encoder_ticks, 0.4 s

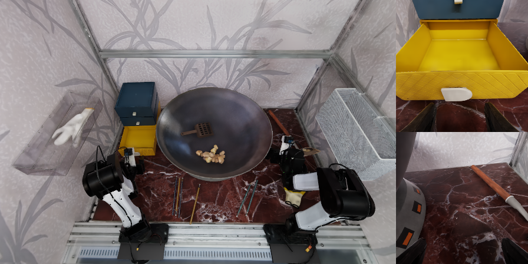R joints -3 90 19 48 -1 4, 381 -323 86, 92 -4 -39, -7 -100 -6, 88. L joints 29 108 15 70 23 11, 346 406 41, 93 4 -36, 4 -100 -1, 57. Camera -117 70 881, 60 1 -80, 1 -100 -1
2020,3074,2267,2596,2036,2089,88,2374,3275,2214,2843,2308,2168,57

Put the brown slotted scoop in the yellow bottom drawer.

2020,3074,2267,2596,2036,2089,88,2371,2954,2253,2342,2351,2275,58
